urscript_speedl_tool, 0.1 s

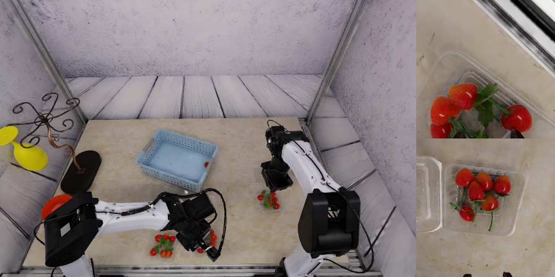R 216 737 414, 0 100 -1, 29 -1 -96, 20. L -26 836 264, 32 95 -6, -71 20 -67, 31. Camera 874, -1 75 66, 100 1 0

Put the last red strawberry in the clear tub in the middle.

speedl(in_tool([0.000, 0.000, 0.000, 0.00, 0.00, 0.00]), a=5) # right
rq_move(195) # right
speedl(in_tool([0.019, -0.007, -0.094, 0.00, 0.00, 0.00]), a=5) # left
rq_move(161) # left
